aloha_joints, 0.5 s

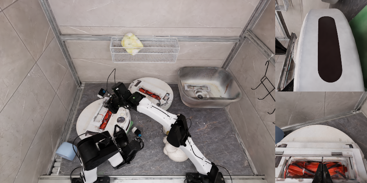R joints 51 142 142 -40 -16 -12, 375 233 202, 24 75 -62, 95 -32 -2, 3. L joints -59 105 19 54 -78 51, 273 166 92, 93 36 -11, -6 -16 -99, 73. Camera -131 74 926, 65 -3 -76, -4 -100 1
[-1.027, 1.825, 0.324, 0.938, -1.366, 0.894, 0.78, 0.891, 2.485, 2.476, -0.696, -0.285, -0.218, 0.03]

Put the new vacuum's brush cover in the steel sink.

[-1.023, 1.824, 0.323, 0.938, -1.373, 0.895, 0.37, 0.803, 2.181, 2.000, -0.506, -0.166, -0.126, 0.00]
